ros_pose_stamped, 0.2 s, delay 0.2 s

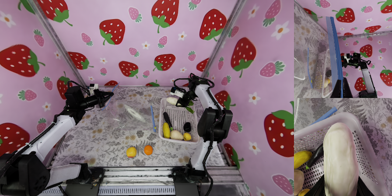R 423 -288 158, 20 35 -92, 85 -52 -1, 47. L 383 158 309, 59 -79 -17, -2 -22 97, 3. Camera -51 -55 796, 64 0 -77, -1 -100 0
right_pose: {position: {x: 0.4232, y: -0.2884, z: 0.1579}, orientation: {x: -0.854, y: -0.479, z: -0.177, w: 0.103}}
right_gripper: {position: 0.0471}
left_pose: {position: {x: 0.3825, y: 0.1577, z: 0.3088}, orientation: {x: 0.740, y: 0.187, z: 0.251, w: 0.595}}
left_gripper: {position: 0.0031}

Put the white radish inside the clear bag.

right_pose: {position: {x: 0.4232, y: -0.2883, z: 0.1580}, orientation: {x: -0.854, y: -0.479, z: -0.177, w: 0.103}}
right_gripper: {position: 0.0362}
left_pose: {position: {x: 0.3753, y: 0.1828, z: 0.3083}, orientation: {x: 0.708, y: 0.199, z: 0.216, w: 0.642}}
left_gripper: {position: 0.0000}
